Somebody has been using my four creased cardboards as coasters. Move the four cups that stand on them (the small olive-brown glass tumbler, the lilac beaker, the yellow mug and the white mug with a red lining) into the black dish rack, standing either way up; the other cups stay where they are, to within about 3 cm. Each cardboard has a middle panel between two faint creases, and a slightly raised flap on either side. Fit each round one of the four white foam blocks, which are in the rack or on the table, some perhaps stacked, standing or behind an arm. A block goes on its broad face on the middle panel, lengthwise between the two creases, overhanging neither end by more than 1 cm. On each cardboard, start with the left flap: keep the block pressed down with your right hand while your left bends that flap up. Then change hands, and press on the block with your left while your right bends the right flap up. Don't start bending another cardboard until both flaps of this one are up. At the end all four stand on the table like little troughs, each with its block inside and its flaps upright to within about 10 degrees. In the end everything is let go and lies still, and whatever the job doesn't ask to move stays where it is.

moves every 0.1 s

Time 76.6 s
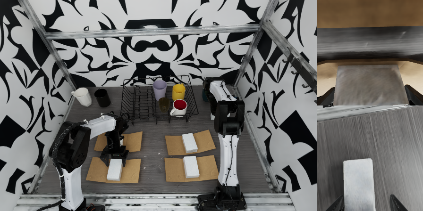C551 R589703392549587490485498401056 L441710322498585447600499494079

R504514508504499500500 L498461505499500500500
R501506507503499500500 L498464506503500498500
R500502505501499500495 L486467506512500498500
R500501503500499500495 L477465513521500497500
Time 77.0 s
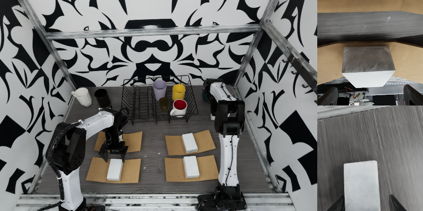C551 R590706394549587492485500401053 L441702324499588452600498495079

R499501502500499500491 L460458525534500497500
R500498502501499500491 L449455537543500498500
R500497503501499500491 L439455543549501499500
R500497502501499500491 L435456547553502500500
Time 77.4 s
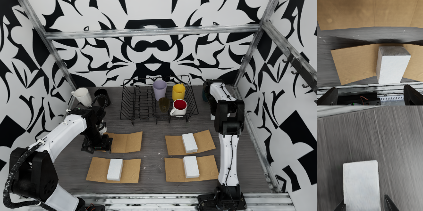C551 R590707394549587492485500401040 L425688331503600491600497498079

R500497501501499500491 L431458546554503501500
R500497501501499500491 L429458548556505501500
R500497501501500500491 L436460546552506502500
R500497500500500500491 L445460545549508502500
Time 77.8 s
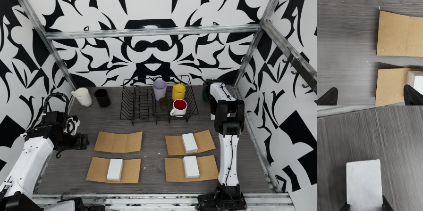C551 R590707394549587493486500401032 L401679338500593536600499503079

R500497500500500500491 L466471537537510502500
R499497500500500500491 L480480528527510501500
R499497500500500500495 L494484522519510501500
R500497500500500500495 L499483518515508501500
